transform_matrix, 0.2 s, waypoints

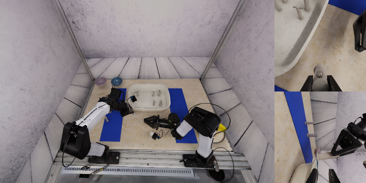R 214 33 123, 16 99 -4, 3 4 100, 14. L 275 134 152, 22 -62 -75, -91 -40 6, 19. Camera -157 50 862, 65 6 -76, 4 -100 -4
right matrix: -0.986 0.030 0.161 0.214 0.163 0.039 0.986 0.033 0.024 0.999 -0.043 0.123; gripper: 0.014
left matrix: 0.337 -0.914 0.225 0.275 -0.670 -0.401 -0.625 0.134 0.661 0.060 -0.748 0.152; gripper: 0.019

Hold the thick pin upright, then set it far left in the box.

right matrix: -0.985 0.016 0.170 0.213 0.170 0.030 0.985 0.028 0.011 0.999 -0.033 0.128
left matrix: 0.344 -0.865 0.365 0.315 -0.581 -0.501 -0.641 0.111 0.738 0.008 -0.675 0.190; gripper: 0.006
